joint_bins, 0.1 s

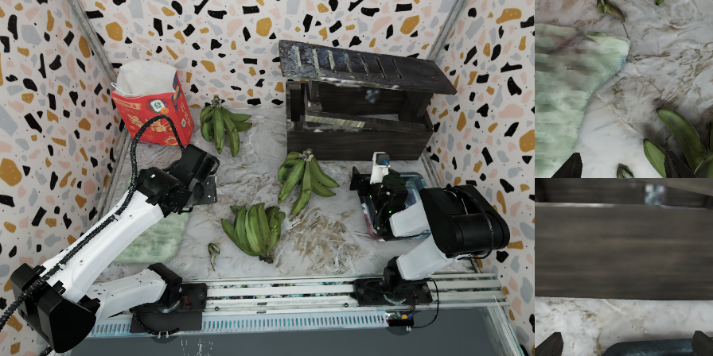R joints 4 88 10 62 6 -1, 352 -298 99, 96 -4 -27, -3 -100 4, 93. L joints -34 60 55 -58 -18 -35, 231 212 189, 54 1 -84, 8 -100 4, 58. Camera -179 46 851, 56 -2 -83, -3 -100 0

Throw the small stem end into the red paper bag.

128 128 128 128 128 128 255 106 122 115 125 122 102 158
